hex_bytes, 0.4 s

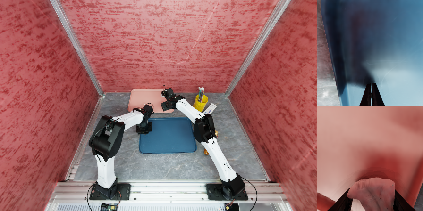R 67 771 622, -20 85 49, 90 -4 43, 52. L -82 780 392, 6 100 6, 100 -7 7, 0. Camera 797, 1 77 63, 100 -1 0

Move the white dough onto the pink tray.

80A7FE80580F816813A7B8027F98007FF810801FFF
